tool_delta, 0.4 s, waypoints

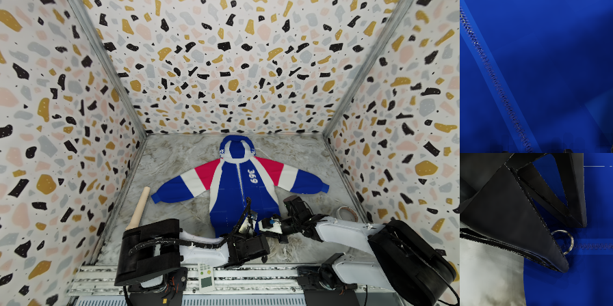R 143 759 210, -79 61 -5, -7 0 100, 10. L 83 758 224, 29 71 64, 91 0 -41, 31. Camera 790, 1 76 65, 100 -1 0

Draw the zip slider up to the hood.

R500500500500500500490 L500501500500500499469
